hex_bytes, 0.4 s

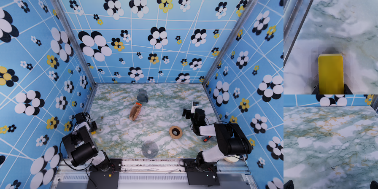R 394 814 494, 11 43 90, 99 -3 -11, 93. L -391 873 363, -16 92 37, 91 -1 42, 28. Camera 895, 0 78 62, 100 0 0

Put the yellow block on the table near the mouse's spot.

8008008008008008000009DB9067487E5823839D0C
